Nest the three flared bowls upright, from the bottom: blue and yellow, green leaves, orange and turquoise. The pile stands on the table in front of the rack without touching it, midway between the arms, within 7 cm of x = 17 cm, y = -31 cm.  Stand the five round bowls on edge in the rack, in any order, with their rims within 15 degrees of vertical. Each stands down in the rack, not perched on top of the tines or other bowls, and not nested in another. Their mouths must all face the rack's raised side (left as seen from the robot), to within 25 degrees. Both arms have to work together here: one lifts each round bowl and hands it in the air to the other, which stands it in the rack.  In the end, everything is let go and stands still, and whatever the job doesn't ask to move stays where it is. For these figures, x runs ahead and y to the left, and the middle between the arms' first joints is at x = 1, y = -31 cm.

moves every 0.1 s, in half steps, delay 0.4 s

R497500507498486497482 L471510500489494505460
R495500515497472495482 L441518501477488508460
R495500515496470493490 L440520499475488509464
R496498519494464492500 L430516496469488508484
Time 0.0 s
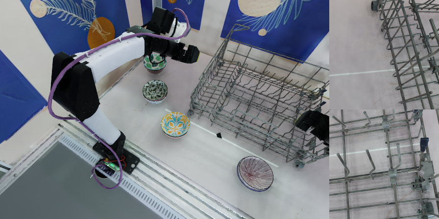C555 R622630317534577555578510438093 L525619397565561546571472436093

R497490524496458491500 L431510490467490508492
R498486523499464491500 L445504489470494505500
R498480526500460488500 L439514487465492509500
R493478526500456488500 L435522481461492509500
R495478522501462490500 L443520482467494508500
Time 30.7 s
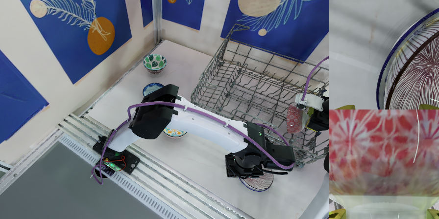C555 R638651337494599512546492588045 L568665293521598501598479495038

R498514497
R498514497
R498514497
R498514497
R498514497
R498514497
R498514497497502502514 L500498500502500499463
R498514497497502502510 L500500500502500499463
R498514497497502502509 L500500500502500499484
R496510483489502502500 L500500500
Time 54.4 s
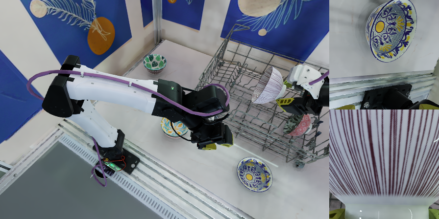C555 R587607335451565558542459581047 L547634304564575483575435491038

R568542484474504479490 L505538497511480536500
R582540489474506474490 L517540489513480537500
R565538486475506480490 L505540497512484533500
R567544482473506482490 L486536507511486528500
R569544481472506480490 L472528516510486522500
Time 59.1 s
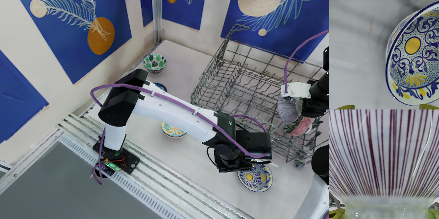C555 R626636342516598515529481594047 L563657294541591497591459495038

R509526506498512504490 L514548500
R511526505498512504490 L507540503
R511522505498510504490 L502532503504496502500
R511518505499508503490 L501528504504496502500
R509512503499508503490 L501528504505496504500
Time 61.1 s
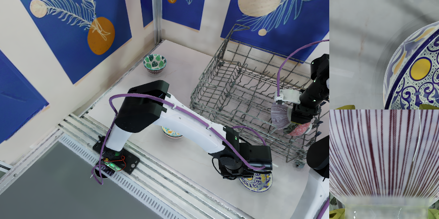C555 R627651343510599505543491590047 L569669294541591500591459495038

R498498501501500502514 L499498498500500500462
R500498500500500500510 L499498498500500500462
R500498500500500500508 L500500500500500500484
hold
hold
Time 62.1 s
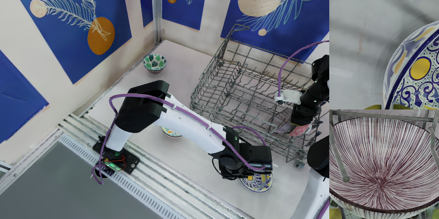C555 R627651343509600505544492590056 L569669294541591500591459495005

R489430495517500503500
R489432491515500505500
R486428490520502513500
R484428487523502516500
R484426487525502520500
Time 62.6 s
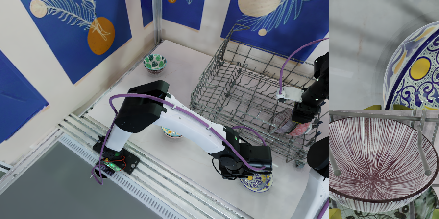C555 R628648345509599509543488589056 L569669294541591500591459495005

R484432487522500515500
R482442490519500514500
R480452494517498515500
R480454494518498517500
R482450495521500517500
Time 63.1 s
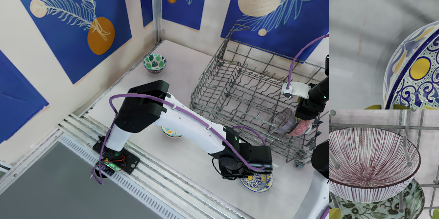C555 R627642345502598518546483587056 L569669294541591500591459495005

R484448494523500516500
R486448493519500511500
R488452496516498506500
R489458498514498503500
R491462497512498500500
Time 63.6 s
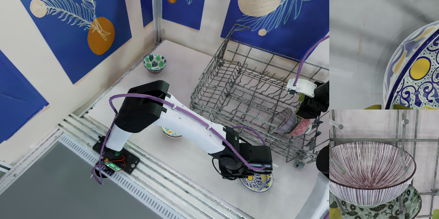C555 R625640345492597524549483585056 L569669294541591500591459495005

R492462496512498500500
R492462496511498498500
R494466494509500499500
R496476498506500498500
R499492498
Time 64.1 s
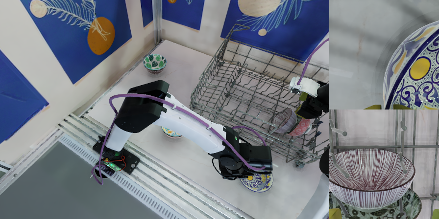C555 R624638345488595528550482585056 L569669294541591500591459495005

R500506500
R501510502
R501508502
R501504502
R501504502
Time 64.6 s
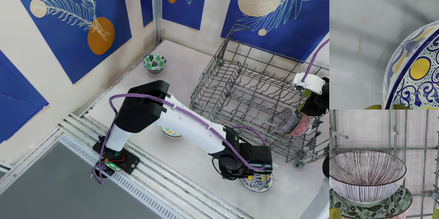C555 R623632345489594533550477584056 L569669294541591500591459495005

R501504502
R501504502
R501504502
R501504502
R501504502
R501504502 L499474498
R501504502 L499450498
R501504502 L475440509
L450434519
L445434522498498494497
L431438526497498492497
L433446530497498488497
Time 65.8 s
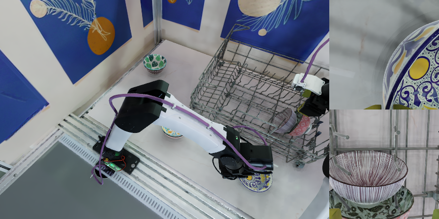C555 R623633345488594532550477584056 L568668294540592500592460495005

L431454533498496487497
L460452524498498482497
L468450521497498481497
L463454524498498479497
R500504500 L446458531498498479497
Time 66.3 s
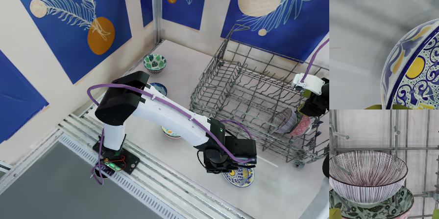C555 R623633345488594532550477584056 L552666298533594501594467495005

R500504500 L469454523497500478497
L475456521497500478497
L477464520497502478497
L467472522500502481497
L480468518498502479497
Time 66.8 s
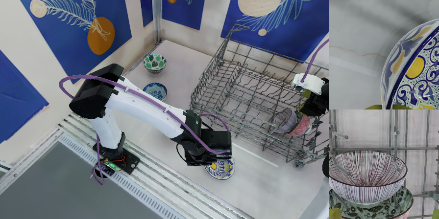C555 R623633345489594532550477584056 L537665304532595502595468498005

L504476509500504478497
L517488503498504479497
L522498500500504481497
L531492499500504478497
L525496498500504481497
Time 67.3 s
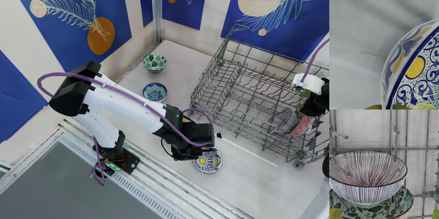C555 R623633345488594532550477584056 L527665308533594502594467500005

L521500498500504486497
L517504501501504487497
L513508501501504490497
L510510501502504492497
L507510503501504494497
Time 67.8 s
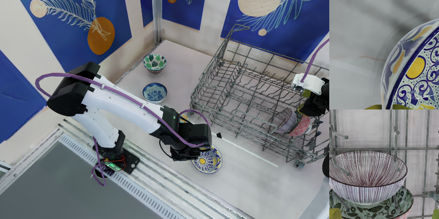C555 R623633345488594532550477584056 L528667308537593501593463499005

L504508502
L502506503
L501506502
L501506502
L501506502
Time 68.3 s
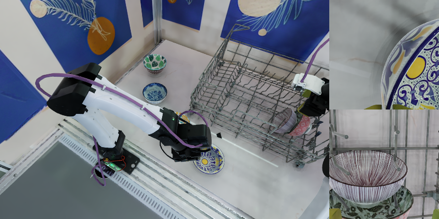C555 R623633345489594532550477584056 L530667308540592501592460499005

L499506503
L498506501
L497504502
L494504502
L494504502
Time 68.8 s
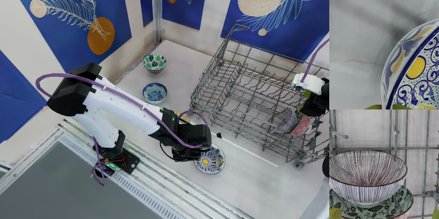C555 R623633345489594532550477584056 L530668308541591501591459499005

L493504500
L493504500
L494502502501498502523
L496502501500498500523
L500498500500498500517
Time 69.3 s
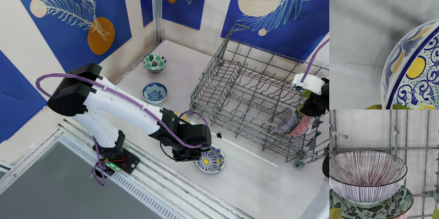C555 R623633345489594532550477584056 L531668308542591501591458498005

L511488498
L515484497498498494500
L513484498498498494500
L505468497498498494500
L496450498498498494500
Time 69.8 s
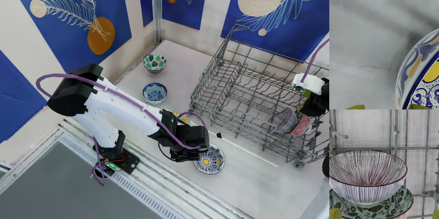C555 R623633345489594532550477584056 L528670308539592501592461497026

L489432498498500494500
L483422499500498493500
L467434522499494496512
L452450544500490500512
L440462561499486503507
L451476549501490504500
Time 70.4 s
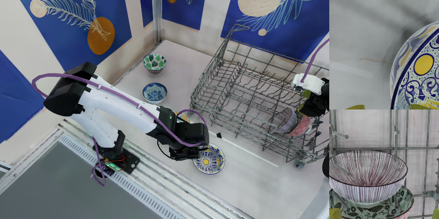C555 R623633345489594532550477584056 L527665309540592501592460498026

L448480544499494506500
L443484545497496507500
L435478557499494506500
L449482539
L449484536498502504500
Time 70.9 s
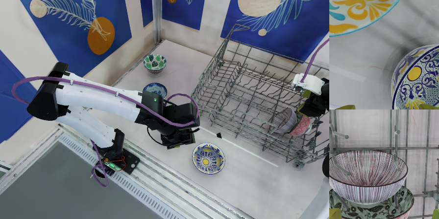C555 R623633345489594532550477584056 L520656317541591505591459507038

L447486542496500505500
L441482556498496504500
L457480536
L459478532500504500500
L460474541499502498500
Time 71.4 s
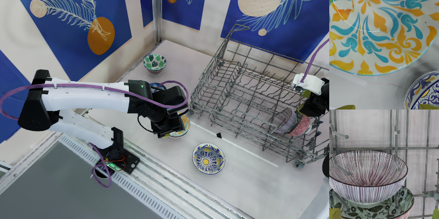C555 R623633345489594532550477584056 L511653328538592507591462516038

L452468558499498498500
L468470538
L467472534501506497500
L465476538499506498500
L453474555499500498500
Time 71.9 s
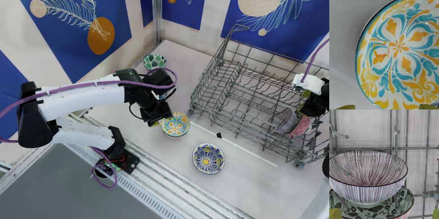C555 R623633345489594532550477584056 L501651341533594509590465526038

L469478540
L471478536499506498500
L469476540499506498500
L458474556499500498500
L470478541
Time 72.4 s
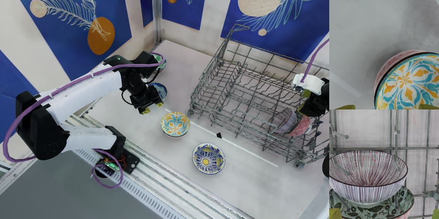C555 R623633345489594532550477584056 L491648353531594512587466535038

L472480538502504499500
L466478544502502499500
L461474554502498499500
L469478544502500499500
L477482534501502497500
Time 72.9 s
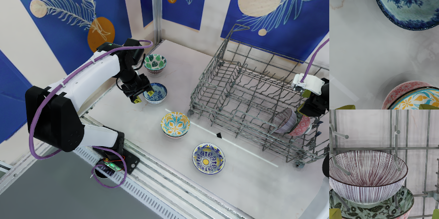C555 R623633345489594532550477584056 L483645363529595512586469540038

L480482528
L480482528501502497500
L485484524501502497500
L490486518
L493488514501502497500
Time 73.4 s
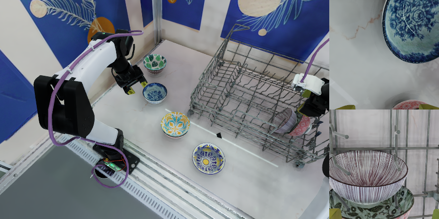C555 R623633345489594532550477584056 L475643373527595513584470545038

L494488513
L496488512
L494488513501502497500
L494488513
L498488508
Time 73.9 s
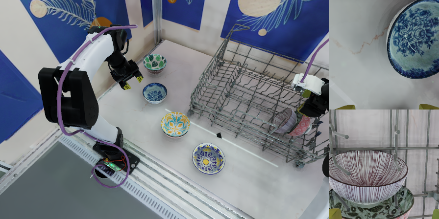C555 R623633345489594532550477584056 L471641378526596514583471547038

L501490504
L503492501
L504492499
L504492499
L504492499
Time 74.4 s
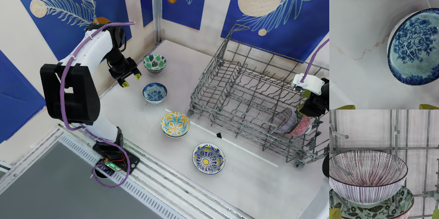C555 R623633345489594532550477584056 L469641380525596514583471548038

L504492499
L503496501
L502498499
hold
hold
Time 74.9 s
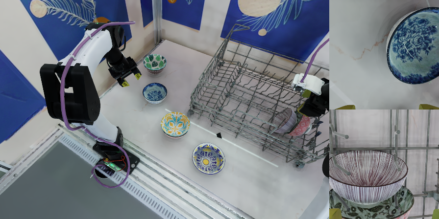C555 R623633345489594532550477584056 L469640381526596514583470547038

hold
L509528503500504500500
L517556508501508502500
L520570508501512502500
L526586514501514502500
L527586523508516502500
L525572524510514501500
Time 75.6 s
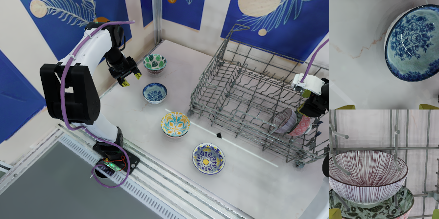C555 R623633345489594532550477584056 L470640380527595513583470547038

L524564525511512502500
L522556526513510501500
L519554521510508501500
L515550516508506502500
L513544516508504502500
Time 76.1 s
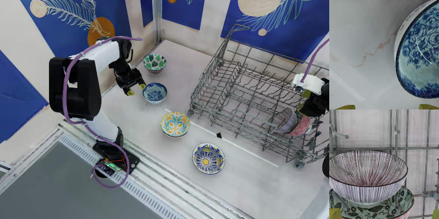C555 R623633345489594532550477584056 L473655380527596507587472542038

L513538513508504502500
L509532511506502501500
L508530509
L507530507
L508534504
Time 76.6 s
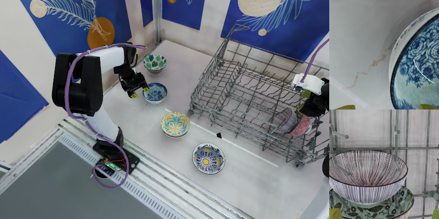C555 R623633345489594532550477584056 L476662382528596508588471537038

L509534503
L508528504
L507522503
L504518502
L504518499
